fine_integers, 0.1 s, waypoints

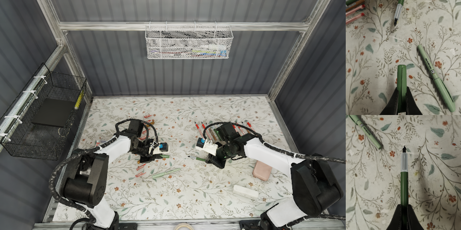R 270 -104 67, 13 47 -87, 92 -39 -7, 10. L 298 117 66, 7 -66 -74, -98 9 -17, 12. Camera -134 61 877, 64 -1 -77, -2 -100 -1
27007,-10413,6746,-23116,-14941,-5422,951,29836,11734,6648,16960,-19815,8252,1152

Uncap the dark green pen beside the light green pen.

30351,-10269,6350,-24680,-13202,-6283,0,28102,14191,6827,18180,-18425,8778,112
